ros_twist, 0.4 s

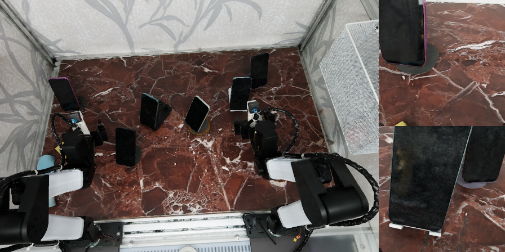R 381 -267 78, 92 -1 -40, 6 -98 18, 91. L 374 344 75, 87 25 -42, 24 -97 -8, 91. Camera 13 -34 864, 39 0 -92, -5 -100 -2

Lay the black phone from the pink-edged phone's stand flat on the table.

right_twist: {linear: {x: 0.000, y: 0.000, z: 0.000}, angular: {x: 0.00, y: 0.00, z: 0.00}}
right_gripper: {position: 0.091}
left_twist: {linear: {x: -0.014, y: 0.047, z: 0.078}, angular: {x: -0.01, y: -0.21, z: -0.21}}
left_gripper: {position: 0.091}
